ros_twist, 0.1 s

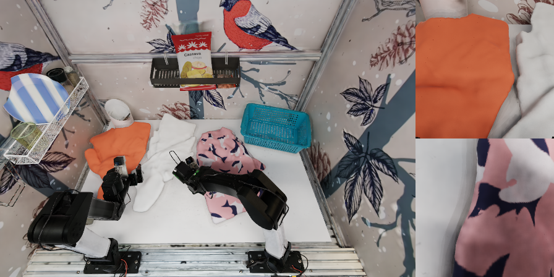R 318 -33 52, 55 -13 -82, 33 -88 35, 67. L 367 313 86, 95 7 -30, 7 -100 -2, 90. Camera -120 -56 879, 64 0 -77, 0 -100 -1

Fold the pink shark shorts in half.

right_twist: {linear: {x: 0.003, y: -0.002, z: 0.002}, angular: {x: 0.00, y: 0.00, z: 0.00}}
right_gripper: {position: 0.066}
left_twist: {linear: {x: 0.000, y: 0.000, z: 0.000}, angular: {x: 0.00, y: 0.00, z: 0.00}}
left_gripper: {position: 0.090}
